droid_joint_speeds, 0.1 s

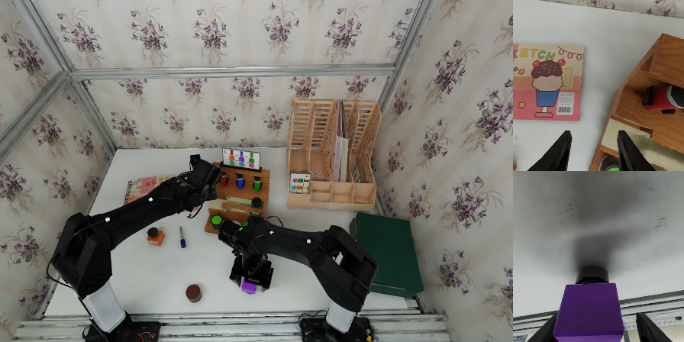R joints 54 99 65 -63 -15 68, 119 -61 54, -27 5 -96, -25 -97 2, 65. L joints -36 104 80 -33 -29 -36, 412 103 149, 68 10 -72, 15 -99 0, 43. Camera -127 -76 873, 65 -1 -76, -2 -100 0

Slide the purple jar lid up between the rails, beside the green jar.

[0.00, -0.01, 0.00, -0.01, 0.00, 0.00, 0.26, 0.00, 0.00, 0.00, 0.00, 0.00, 0.00, 0.51]
